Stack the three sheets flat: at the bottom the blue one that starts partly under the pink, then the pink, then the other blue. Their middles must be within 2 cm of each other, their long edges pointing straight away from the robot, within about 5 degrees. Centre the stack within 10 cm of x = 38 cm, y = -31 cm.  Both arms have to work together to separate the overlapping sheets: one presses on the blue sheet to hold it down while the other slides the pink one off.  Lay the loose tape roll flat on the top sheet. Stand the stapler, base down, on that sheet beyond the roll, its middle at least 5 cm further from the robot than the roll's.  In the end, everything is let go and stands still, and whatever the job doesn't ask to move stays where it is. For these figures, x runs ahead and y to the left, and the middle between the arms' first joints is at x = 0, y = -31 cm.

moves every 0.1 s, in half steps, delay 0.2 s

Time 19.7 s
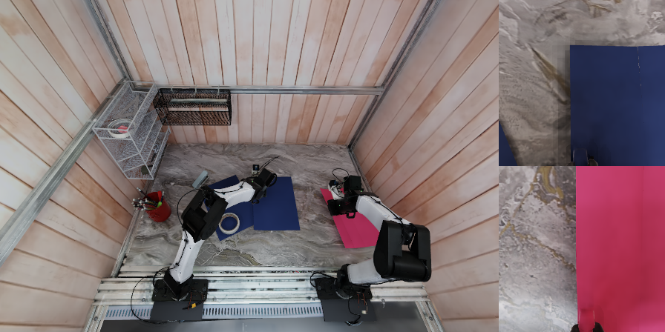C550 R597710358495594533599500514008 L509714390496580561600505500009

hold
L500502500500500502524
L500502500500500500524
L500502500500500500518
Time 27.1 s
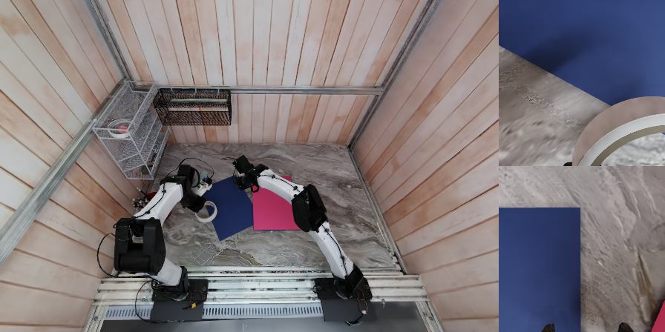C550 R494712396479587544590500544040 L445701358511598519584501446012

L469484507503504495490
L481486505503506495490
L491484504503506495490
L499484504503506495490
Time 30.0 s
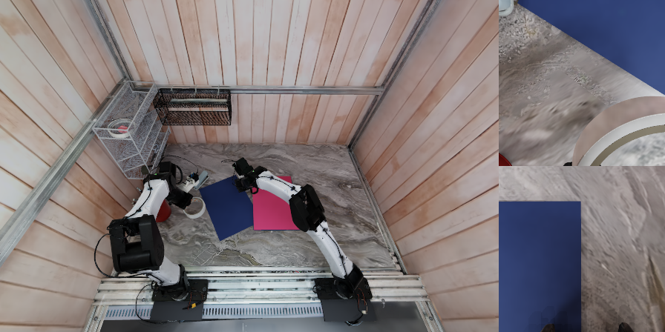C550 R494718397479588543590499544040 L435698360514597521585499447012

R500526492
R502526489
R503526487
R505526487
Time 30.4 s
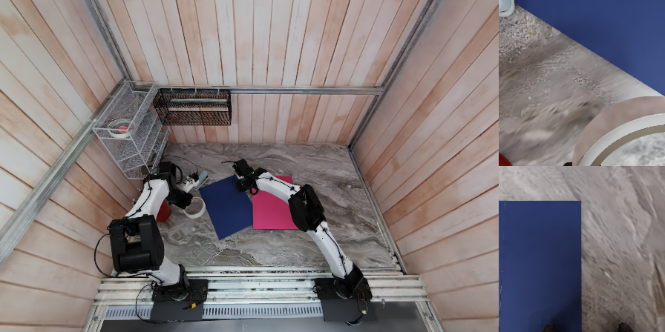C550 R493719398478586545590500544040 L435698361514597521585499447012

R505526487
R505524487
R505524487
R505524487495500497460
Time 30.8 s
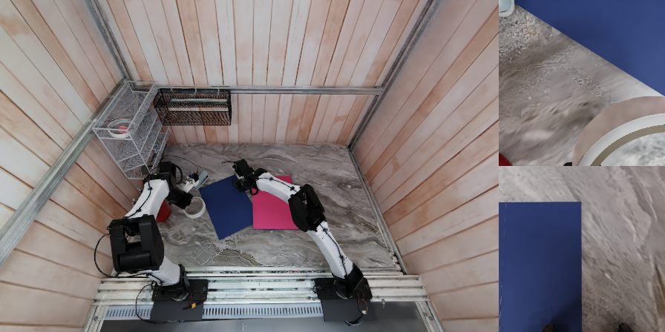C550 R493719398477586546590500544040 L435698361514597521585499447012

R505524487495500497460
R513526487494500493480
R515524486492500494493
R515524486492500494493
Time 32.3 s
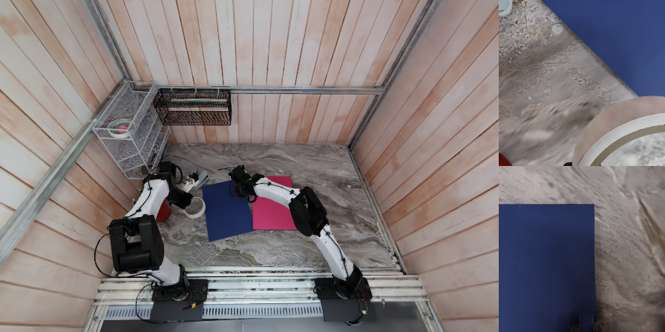C550 R496718387490587548598501518008 L435698361514597521585499447012

R531430483501524498493
R521434495504516499493
R509436504509508502493
R504438507509506504493
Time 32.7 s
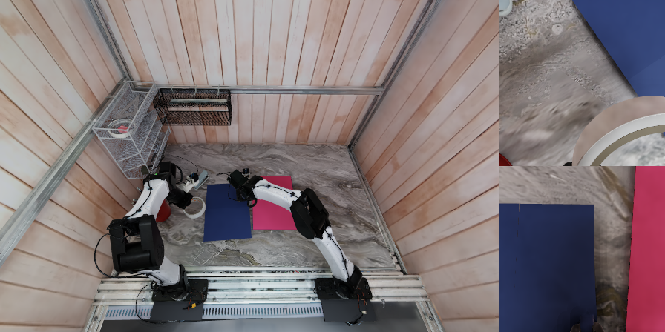C550 R500717382499589545600498506008 L435698361514597521585499447012

R500438508511504504493
R500438508512504506493
R496442511512502506493
R494454510510502506493
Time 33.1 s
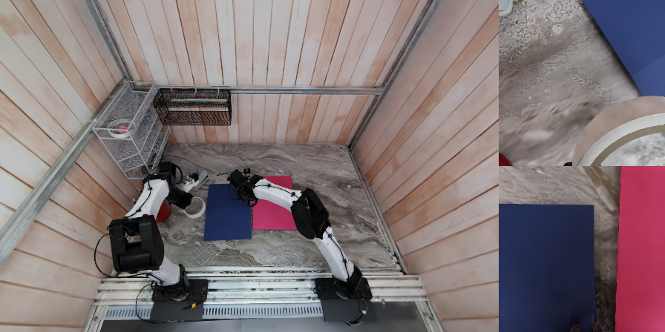C550 R501715382501589545600497503008 L435698361514597521585499448012

R495476505
hold
R501514498
R501514498
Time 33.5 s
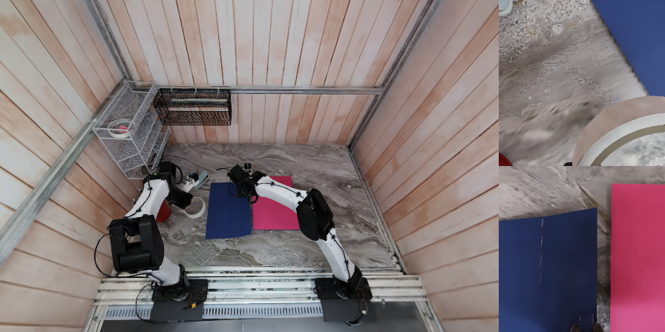C550 R501707383499587550600500502008 L435698361514597521585500448012

R501514498
R501514498
R501514498
R501514498
R501514498
R501514498
R501514498
R501512498
R501512498
R502512500
R502510500
R500510500
R498506500
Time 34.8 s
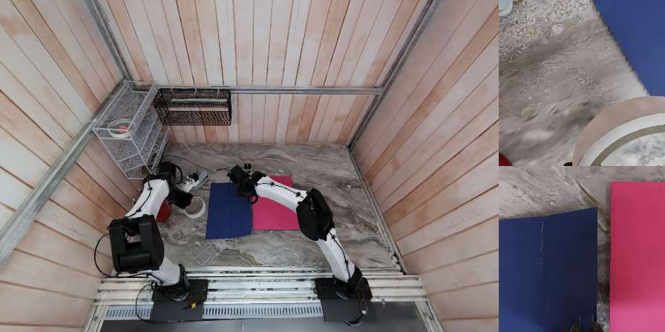C550 R501707383499587549600500502008 L435698361514597521585500448012

R498504500
hold
hold
hold
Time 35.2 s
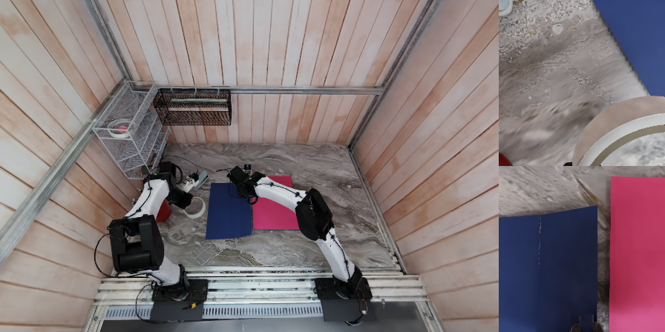C550 R501709383500587549600499502008 L435698361514597521585500448012

hold
R524500507
R548500511
R590498518
R621470534505500505493
R632440545511502510493
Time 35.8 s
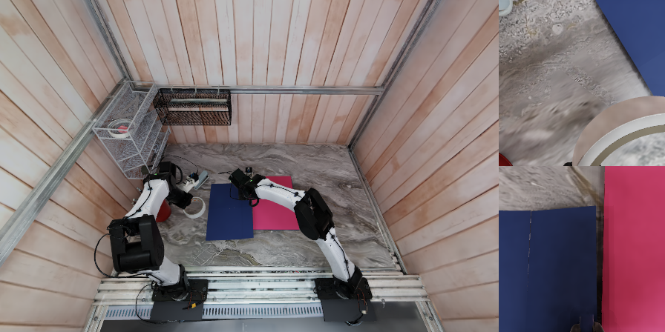C550 R505715382503589546600496503008 L435698361514597521585500448012

R638444546511500510493
R627452542511496510493
R621458534511494510493
R610464530512492509493
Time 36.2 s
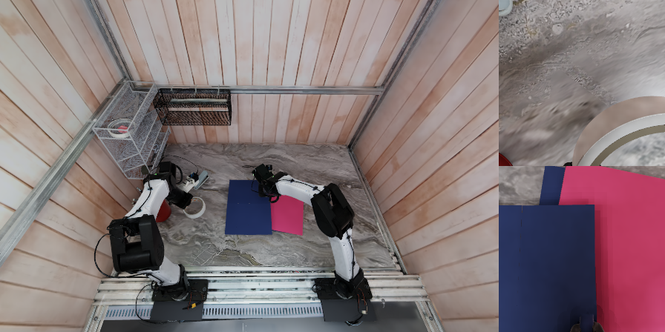C550 R530715386505589544600495497008 L435698361514597521585500448012

R603468527512492509493
R576472526512490509493
R553474523512490507493
R528474516512490506493
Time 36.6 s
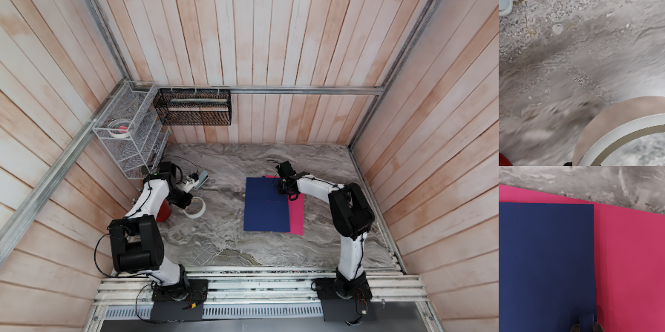C550 R553716389505590544600497496008 L435698361514597521585500448012

R519474510512492506493
R510470506509494504493
R503468505507494504493
R501468506507496504493
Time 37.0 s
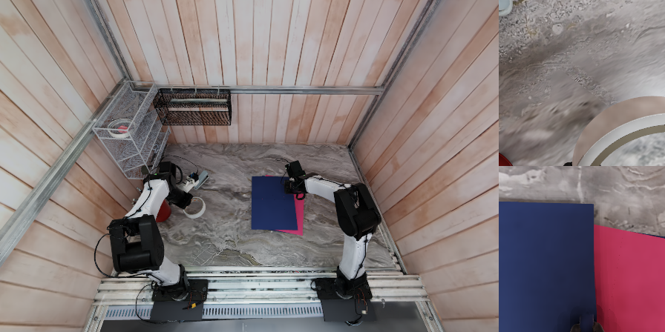C550 R557717391503589546600498498008 L435698361514597521585500448012

R501468504507498504493
R501468504507498504493
R501468504507498504493
R501470504507498504493
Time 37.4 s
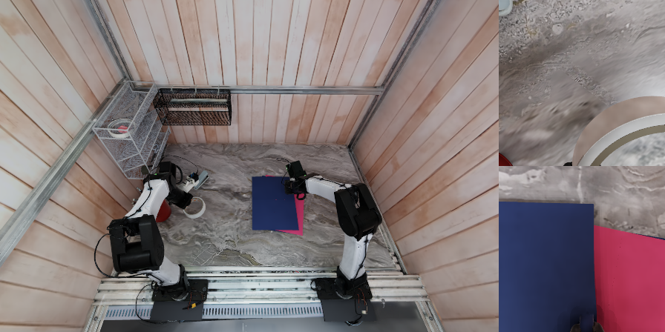C550 R557716391502589546600498500008 L435698361514597521585500448012

R499478504505500503493
R499490502
hold
hold
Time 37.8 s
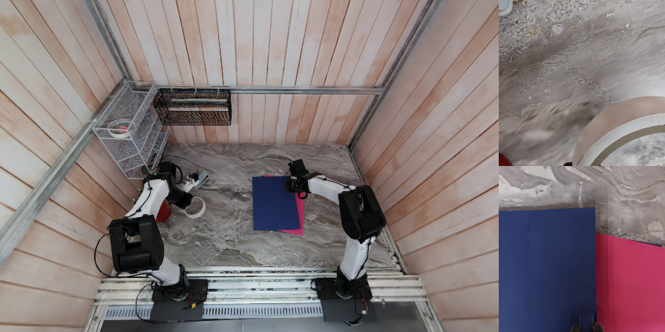C550 R557712391500587549600500500008 L435698361514597521585500448012

hold
R490482502
R480462501
R464434502
R448412504
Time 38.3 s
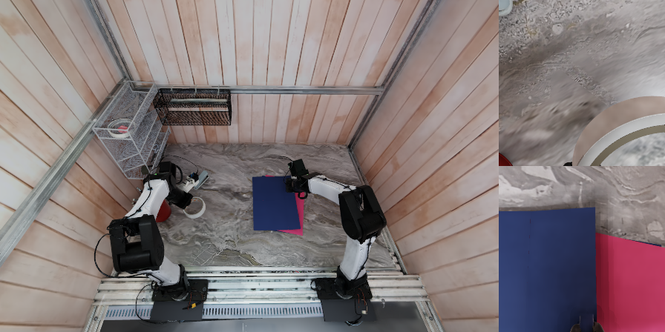C550 R557712391500588548600500500008 L435698361514597521585500448012

R438402500
R441404493
R448416487497506495493
R451428485494506493493
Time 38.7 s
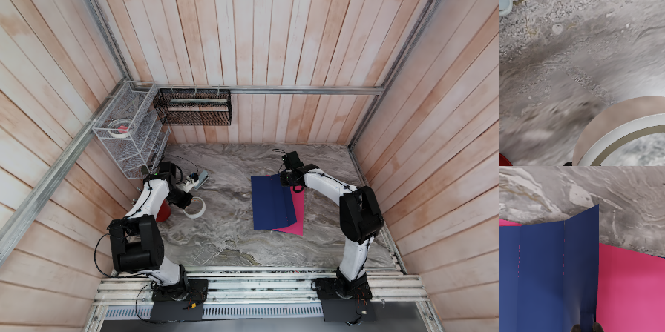C550 R547699393497586550600502503008 L435698361514597521585499448012

R461452484492506494493
R474478486490508492493
R487508487487508489493
R493522489487508487493
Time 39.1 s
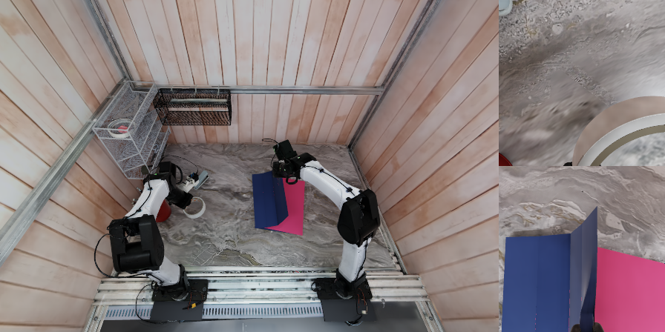C550 R537682393494584554600505503008 L435698360514597521585499448012

R498524492489506488493
R501522496492504492493
R504520499494504493493
R502520501496504493493
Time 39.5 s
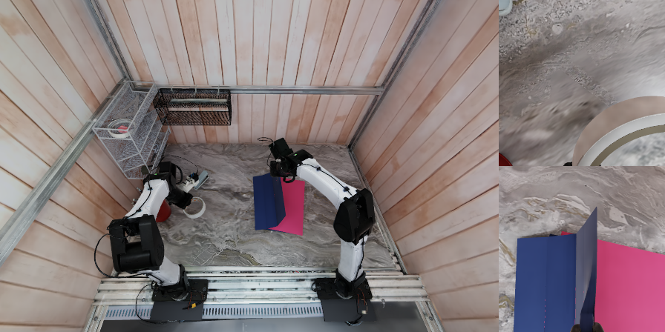C550 R536682392497586550600503502008 L435698360514597521585499448012

R500518502496504493493
R500518502496504493493
R500516502497504495493
R500512500
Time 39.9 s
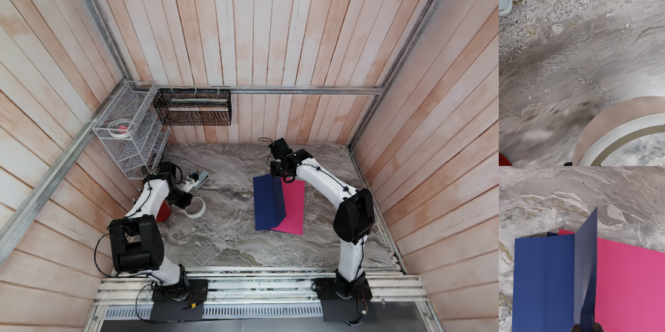C550 R536682392498587550600502501008 L435698360514597521585499448012

R500504500
hold
hold
hold
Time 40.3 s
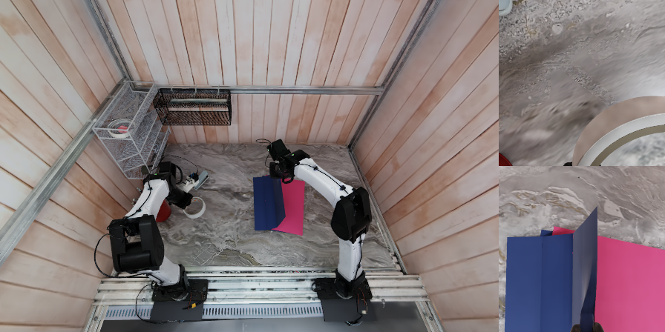C550 R536684392501588548600500500008 L435698360514597521585499448012

hold
hold
R518502496500508500493
R537502493500516500493
R563520487500520500493
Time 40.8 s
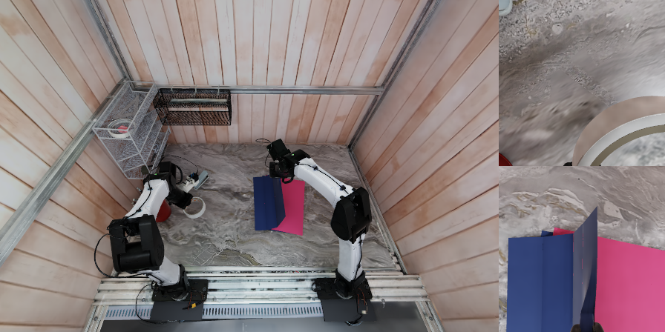C550 R536684392501587549600500499008 L435698360514597521585499448012

R582536483500520500493
R593540485504518501493
R587528494512514506493
R576526501516510507493
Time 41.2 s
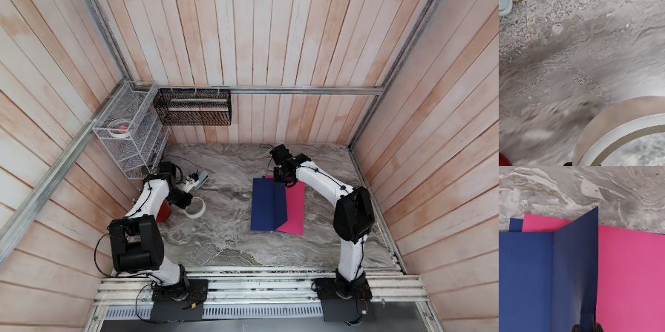C550 R544693388507590543600496492008 L435698360514597521585499448012

R570530502516508509493
R566538503516504507493
R562542502514504507493
R546534504514500509493
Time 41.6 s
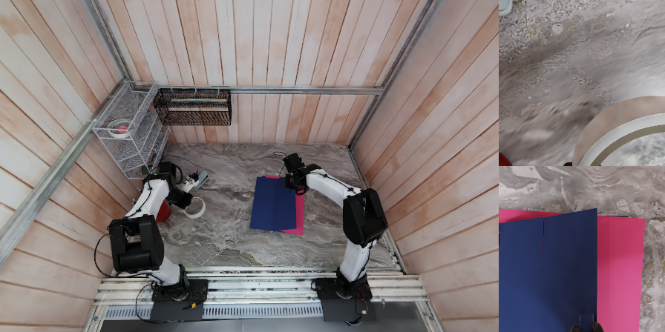C550 R560704385512590542598495483008 L435698360514597521585499448012

R532524507516498509493
R517508510516496509493
R507498511514496509493
R501484512514496509493
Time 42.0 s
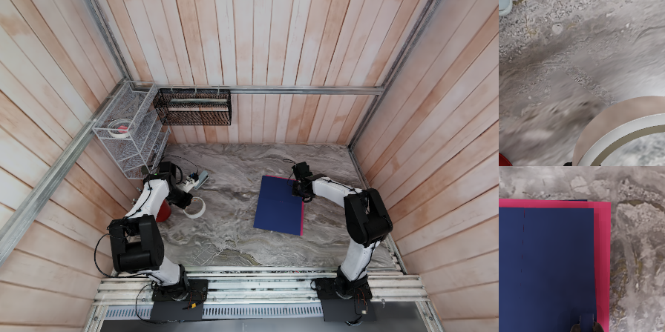C550 R567714383513590542598495480008 L435698360514597521585499448012

R500482508512496507493
R501482504508496506493
R500482502508496506493
R500482502506498507493
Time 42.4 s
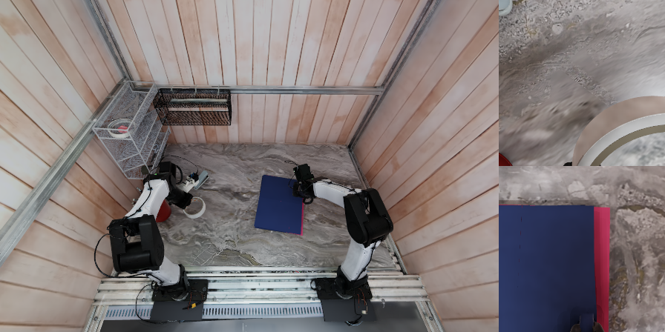C550 R568715385512588545598496480008 L435698360514597521585499448012

R500482502508498506493
R500482500505498505493
R500488500
R498494500
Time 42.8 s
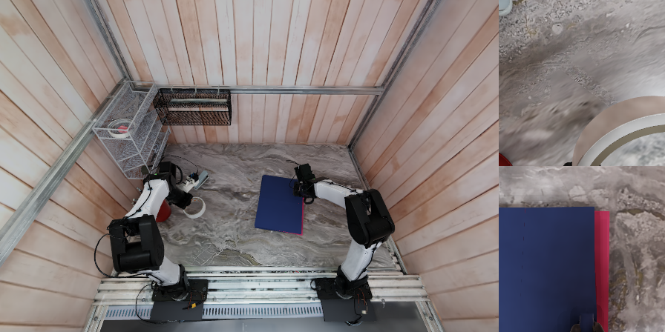C550 R568713385510588547598499481008 L435698360514597521585499448012

hold
R501504498
R501504498
hold
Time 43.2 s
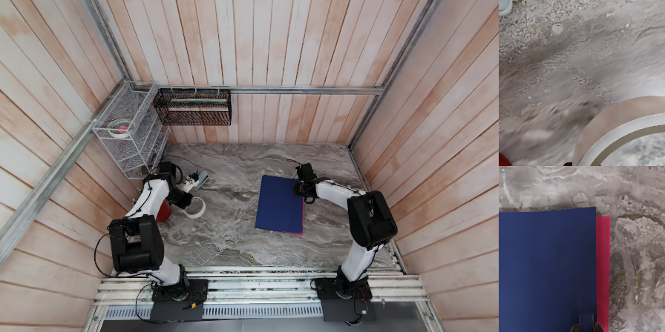C550 R568712385509587548598500482008 L435698360514597521585499448012

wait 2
R500502500500500500524
R500502500500500500524
R500502500500500500518
hold
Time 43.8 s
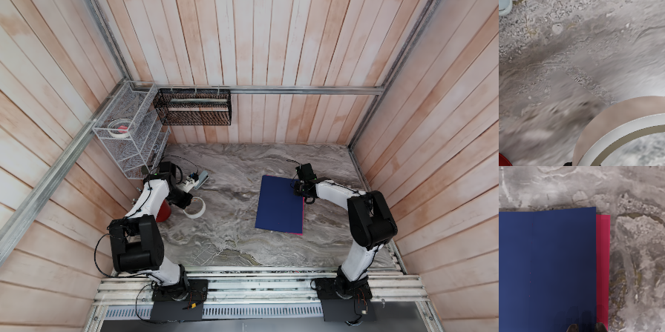C550 R568712385509587548598500482030 L435698360514597521585499448012

hold
hold
R498486490498500500500
R498470482496500499500
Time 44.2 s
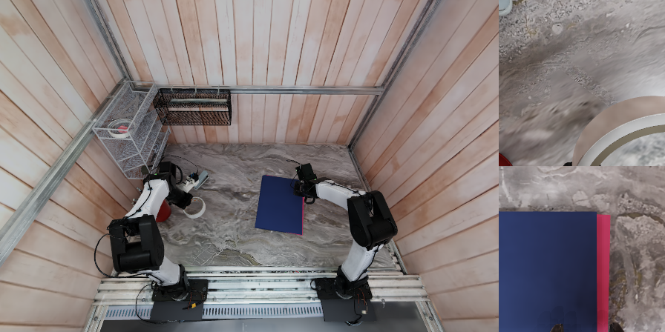C550 R568712385509587548598500482030 L435698360514597521585499448012

R491472436482500502505
R484474395470500505505
R476484360459500508507
R472502334448500508505
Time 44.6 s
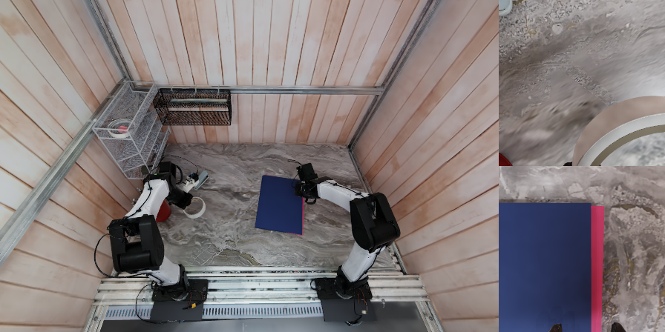C550 R568709380508589545598500482034 L435698360514597521585499448012

R480514342448502506506
R485520358448504506500
R494522393462504503500
R496522421476504502500
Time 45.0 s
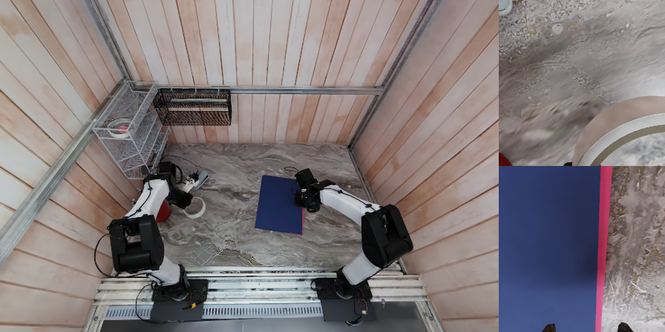C550 R563707362504596529599501484040 L435698360514597521585499448012

R498522447485504499500
R497518468492504500500
R496510482494502501500
R497506488
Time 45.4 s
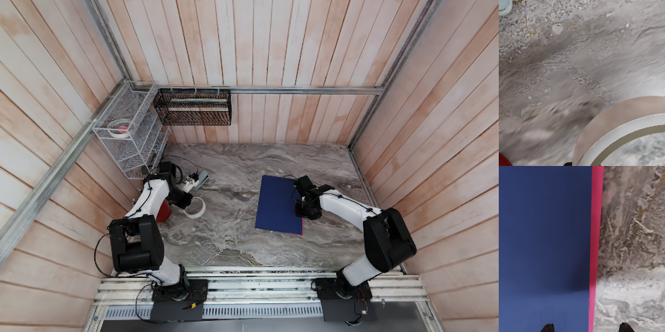C550 R563711352503598518598500482041 L435698360514597521585499448012

R496516491
R498528492
R498536490
R498538492
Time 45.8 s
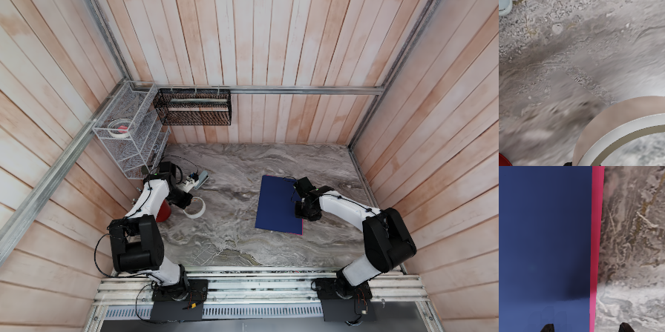C550 R563713351503598518598501482041 L435698360514597521585499448012

R499536494
R498534492495502497500
R498526492495502497500
R500518492493502497500
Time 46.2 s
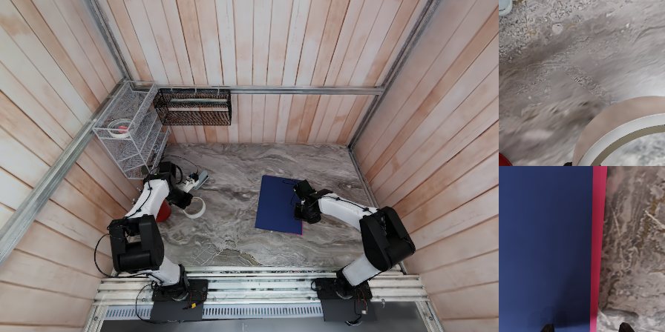C550 R563716351502598519598501482041 L435698360514597521585499448012

R500514492493500497500
R500514490493500497500
R500514490493500497500
R502514489493500496500
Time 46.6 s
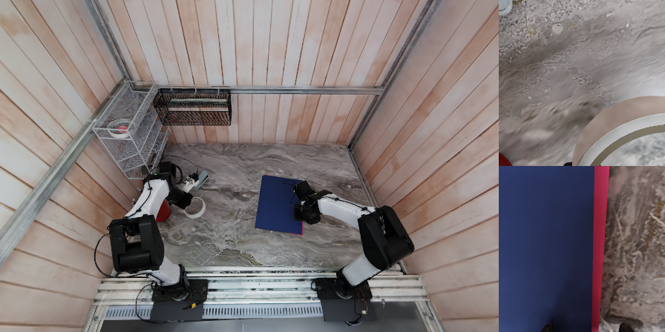C550 R563717351502598519598502482041 L435698360514597521585499448012

R502512489493500497460
R500508490493500497460
R506508488493502496479
R504506491495502497492
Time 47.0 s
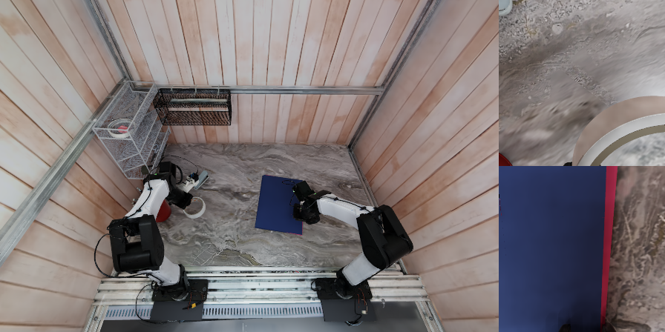C550 R562718351501598519598502482015 L435698360514597521585499448012

R504506491495502497492
R504506491495500497492
R504484491
R502462491
R502464491
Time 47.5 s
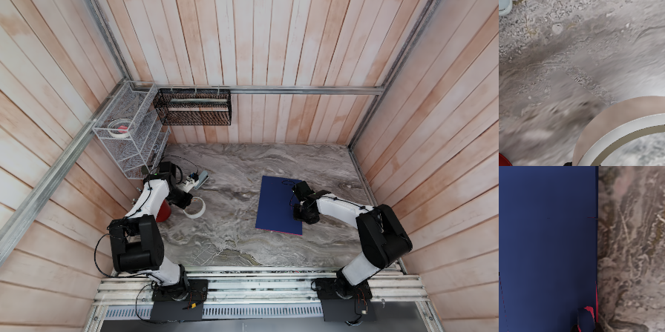C550 R562718351502598519598502482008 L435698360514597521585499448012

R501470496
R500474502
R498476509
R496476511507500503492
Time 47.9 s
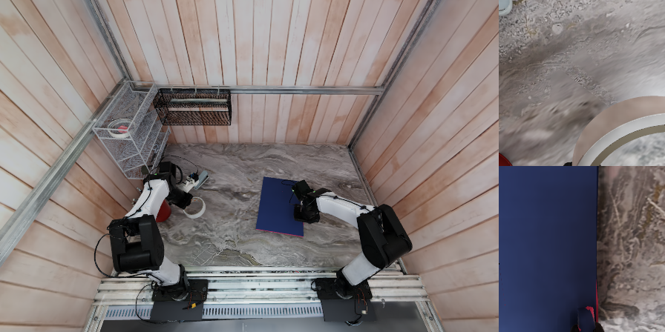C550 R563717349504599514598498482008 L435698360514597521585499448012

R495476513507500503492
R495476513509500504492
R496480511509500504492
R498486509507500503492
